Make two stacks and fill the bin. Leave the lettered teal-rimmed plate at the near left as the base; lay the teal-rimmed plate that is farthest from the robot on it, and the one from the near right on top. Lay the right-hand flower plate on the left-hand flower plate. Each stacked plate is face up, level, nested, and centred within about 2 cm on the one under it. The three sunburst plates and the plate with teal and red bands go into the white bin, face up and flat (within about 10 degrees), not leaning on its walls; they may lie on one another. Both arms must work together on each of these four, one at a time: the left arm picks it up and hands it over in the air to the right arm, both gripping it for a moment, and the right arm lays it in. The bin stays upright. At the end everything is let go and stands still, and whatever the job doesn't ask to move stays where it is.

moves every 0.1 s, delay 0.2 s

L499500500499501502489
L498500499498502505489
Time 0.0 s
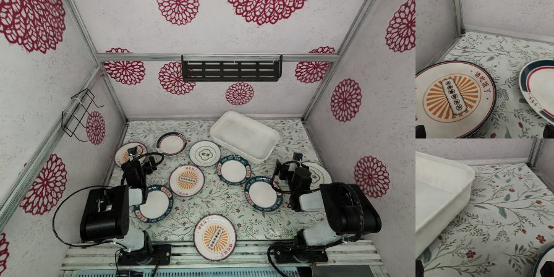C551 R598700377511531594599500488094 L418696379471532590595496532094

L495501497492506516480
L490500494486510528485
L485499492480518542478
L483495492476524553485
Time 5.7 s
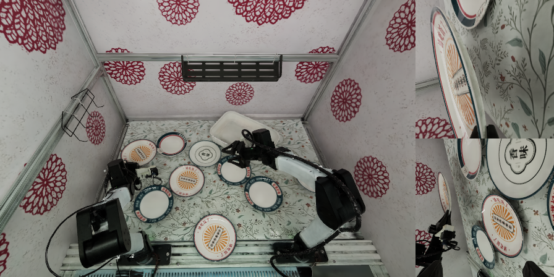C551 R521682373418551526548586481064 L423697370498552585501585448004

L580494490499520499496
L578494492502519499496
L577493494504518499496
L569491497506516499496
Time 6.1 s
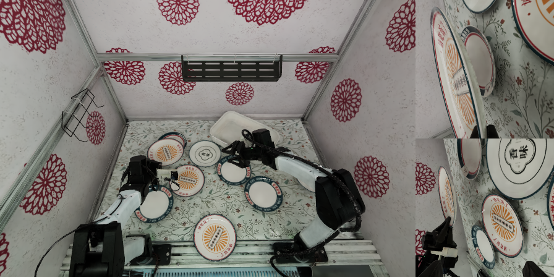C551 R521683373418551526548586481064 L452696367522556580487583446004

L562491500506514498496
L544487505508509498496
L532480510509506497496
L517474514510502496496
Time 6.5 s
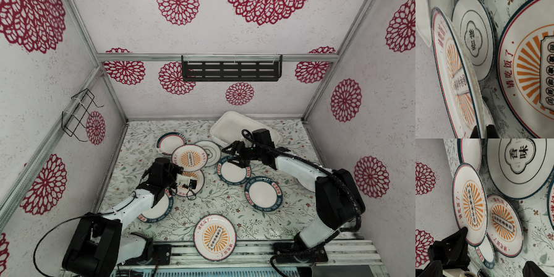C551 R521683373418551526548586481064 L475700363537559572475581446004

L509473515510500496496
L505476513510499496496
L504479511509500496496
L504480510508500497496
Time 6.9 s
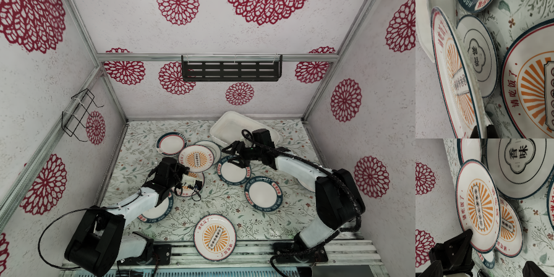C551 R521683373418551526548586481064 L478698364539557572475582449004

L504481509507500497496
L503484508506500497496
L503486506505500498496
L502490504504500498496
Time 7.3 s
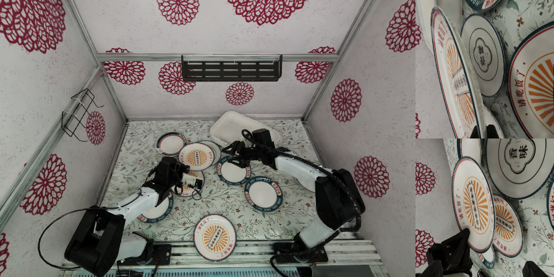C551 R521683373418551526548586481064 L478696365540554574476584452004

L501495502
L500497500
hold
hold
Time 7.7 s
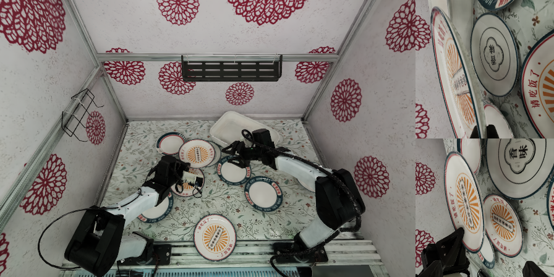C551 R521683373418551526548586481064 L479694367540551576477586455004

hold
hold
hold
L500502499
L500503499
